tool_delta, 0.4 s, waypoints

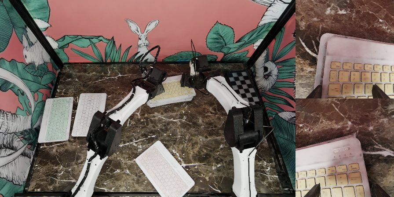R 198 799 529, -20 86 47, 97 23 0, 66. L 12 801 486, 6 84 53, 93 -25 28, 66. Camera 865, -1 88 48, 100 2 0

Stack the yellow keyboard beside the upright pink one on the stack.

R485476511511495498499 L500526508488501500499
